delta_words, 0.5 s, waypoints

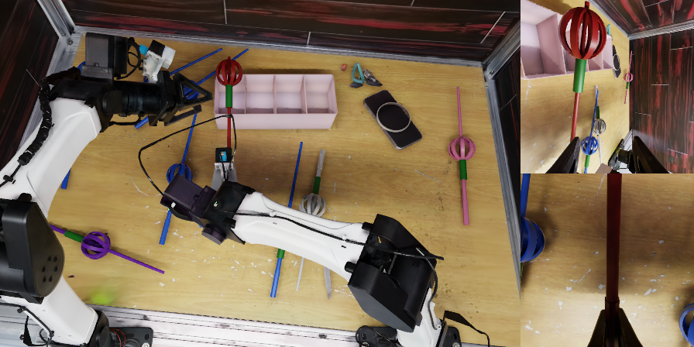R -52 768 270, 1 88 48, 100 -1 1, 11. L -104 635 427, 84 47 27, 50 -86 -6, 49. Camera 846, 2 92 40, 100 -2 0

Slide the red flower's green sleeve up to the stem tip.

R left 7 down 22 away 3 tipleft 2 close 2 L down 1 away 1 tipaway 0 open 1
